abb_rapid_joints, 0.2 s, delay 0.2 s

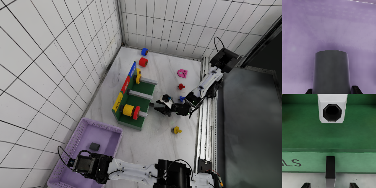R joints 60 113 46 30 56 32, 323 -18 58, 95 -2 -32, -2 -100 -1, 46. L joints 9 136 109 -33 -1 -1, 573 398 40, 52 9 -85, 17 -99 0, 38. Camera 317 346 798, 15 -48 -86, -96 -28 -1
T_ROB_R: MoveAbsJ [60.3,112.7,46.0,29.9,56.3,32.1], vmax, fine, tool0;
T_ROB_R: g_MoveTo 45.9;
T_ROB_L: MoveAbsJ [8.9,135.6,109.4,-32.8,-1.1,-0.7], vmax, fine, tool0;
T_ROB_L: g_MoveTo 37.7;

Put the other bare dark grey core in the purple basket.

T_ROB_R: MoveAbsJ [60.3,112.8,46.0,29.9,56.3,32.1], vmax, fine, tool0;
T_ROB_R: g_MoveTo 46.1;
T_ROB_L: MoveAbsJ [9.1,137.1,110.8,-30.2,-0.7,-0.7], vmax, fine, tool0;
T_ROB_L: g_MoveTo 0.0;
